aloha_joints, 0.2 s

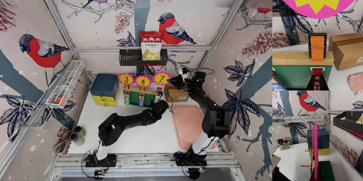R joints -3 103 79 33 -81 12, 438 -171 348, 23 97 2, 97 -23 -6, 2. L joints -60 113 81 11 -45 -15, 374 -105 223, 94 -21 -26, -22 -98 0, 6. Camera -116 61 899, 64 0 -77, -1 -100 -1
[-1.043, 1.966, 1.420, 0.186, -0.788, -0.260, 0.06, -0.058, 1.792, 1.374, 0.569, -1.406, 0.201, 0.02]

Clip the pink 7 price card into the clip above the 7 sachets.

[-1.043, 1.966, 1.421, 0.186, -0.788, -0.260, 0.05, -0.053, 1.772, 1.394, 0.377, -1.419, 0.080, 0.00]
